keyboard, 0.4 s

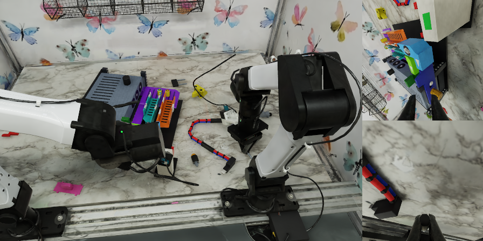R 192 640 489, 7 99 -14, 86 1 51, 12. L -136 520 425, 0 69 73, -32 69 -65, 22. Camera 685, -1 72 69, 100 1 0

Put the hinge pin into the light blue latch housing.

R> a43 r24 w28 i10 q3 j11 x12 L> x1
